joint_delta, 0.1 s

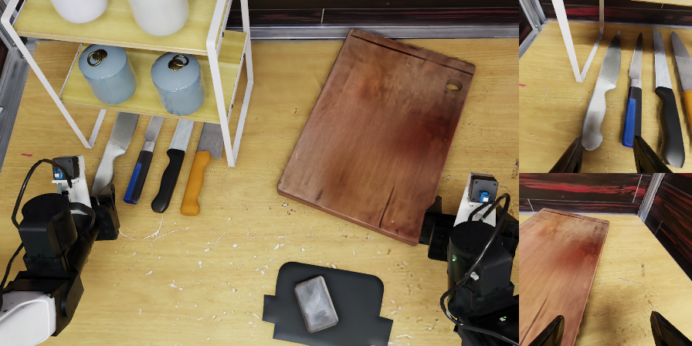R joints 20 57 16 13 31 8, 304 -283 121, 88 -23 -42, -20 -97 11, 76. L joints -1 73 17 27 -2 -3, 341 308 86, 87 3 -49, 5 -100 3, 44. Camera -3 -5 855, 44 5 -90, 3 -100 -4

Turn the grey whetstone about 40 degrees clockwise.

R559458559277524567499 L442490545379484499499
